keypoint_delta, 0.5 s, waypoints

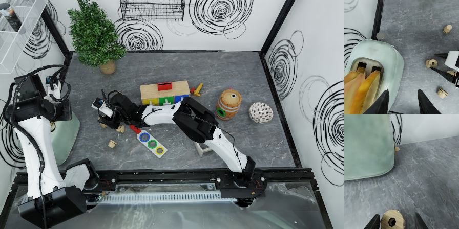R -303 817 469, -84 50 22, 26 1 97, 47. L -391 649 398, -17 86 48, 98 10 17, 39. Camera 881, 1 86 51, 100 -1 0

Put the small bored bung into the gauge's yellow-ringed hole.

R501494498509503522494504471 L500500500504501501496499499
